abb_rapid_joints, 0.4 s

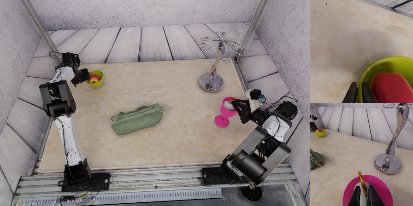R joints -49 69 38 -31 -74 -61, 268 -370 199, 82 53 -24, 54 -84 -1, 11. L joints 12 141 116 -34 10 -4, 591 395 49, 54 -6 -84, 16 -97 18, 6. Camera -186 -5 892, 56 -1 -83, -4 -100 -2
T_ROB_R: MoveAbsJ [-49.1,69.4,37.6,-31.4,-74.1,-61.2], vmax, fine, tool0;
T_ROB_R: g_MoveTo 10.6;
T_ROB_L: MoveAbsJ [11.6,140.8,116.1,-34.1,10.2,-4.0], vmax, fine, tool0;
T_ROB_L: g_MoveTo 6.2;

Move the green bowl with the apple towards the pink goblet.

T_ROB_R: MoveAbsJ [-49.3,69.6,36.2,-30.3,-74.2,-61.8], vmax, fine, tool0;
T_ROB_R: g_MoveTo 30.3;
T_ROB_L: MoveAbsJ [11.9,140.0,114.8,-33.6,10.1,-4.2], vmax, fine, tool0;
T_ROB_L: g_MoveTo 0.0;
